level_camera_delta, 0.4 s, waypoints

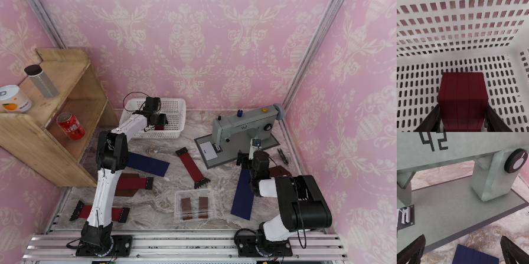R 247 774 503, 4 42 91, 100 0 -5, 95. L -227 804 755, 7 75 65, 99 1 -11, 53. Camera 867, 0 77 63, 100 0 0

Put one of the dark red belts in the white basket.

R500500500 L501497502501501500495
